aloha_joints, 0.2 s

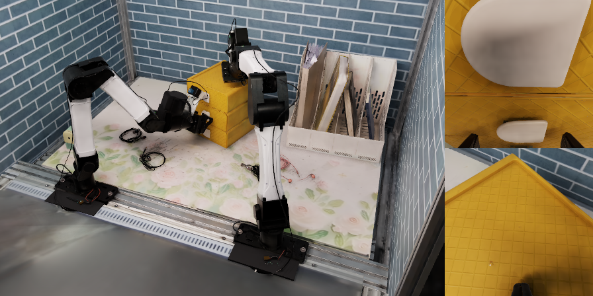R joints 32 112 107 -36 1 0, 473 -19 236, 64 39 -66, 52 -86 0, 0. L joints -43 96 38 35 -24 -9, 368 58 115, 89 -27 -36, -30 -96 -1, 63. Camera -777 -466 919, 75 29 -60, 36 -93 0
[-0.753, 1.671, 0.666, 0.605, -0.420, -0.155, 0.70, 0.555, 1.960, 1.867, -0.621, 0.009, -0.007, 0.00]

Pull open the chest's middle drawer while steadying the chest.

[-0.738, 1.691, 0.693, 0.612, -0.391, -0.153, 0.71, 0.555, 1.972, 1.858, -0.661, 0.008, -0.005, 0.00]
